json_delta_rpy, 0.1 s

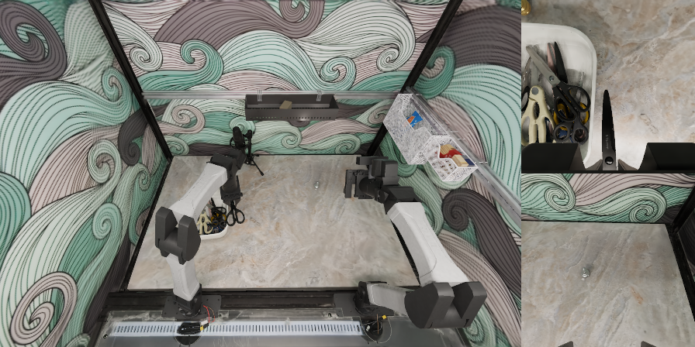R 339 -303 218, 75 0 -66, 1 -100 1, 73. L 327 170 149, 21 5 -98, 19 -98 -1, 15. Camera -124 62 878, 65 -1 -76, -1 -100 0

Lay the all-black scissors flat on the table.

{"right": {"position": {"x": 0.1, "y": 4.9, "z": -0.7}, "rotation": {"roll": 1.5, "pitch": 0.5, "yaw": 0.3}, "grip": 0.47}, "left": {"position": {"x": -0.9, "y": -2.5, "z": 1.2}, "rotation": {"roll": -1.7, "pitch": -0.2, "yaw": 0.0}, "grip": 0.00}}
